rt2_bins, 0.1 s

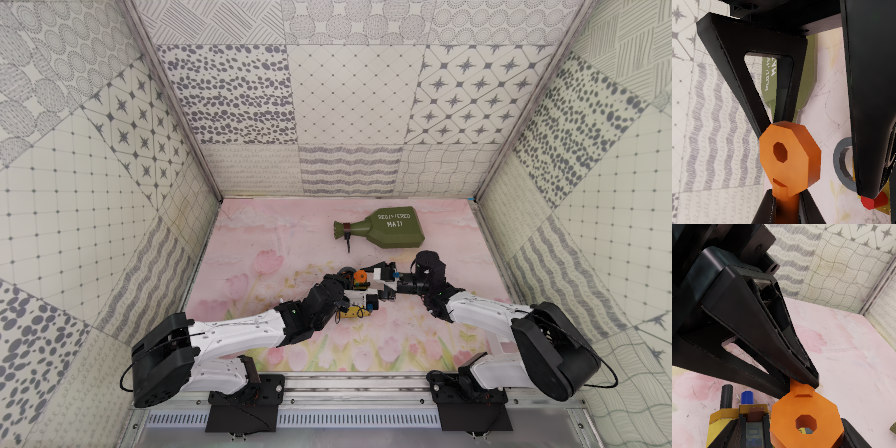R 242 -21 176, 18 96 -20, 95 -12 30, 55. L 249 19 184, 79 -49 -37, -45 -6 -89, 14. Camera -128 62 882, 63 0 -77, 0 -100 0

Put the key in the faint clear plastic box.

0 128 128 128 128 128 128 105 128 128 128 128 128 128 255
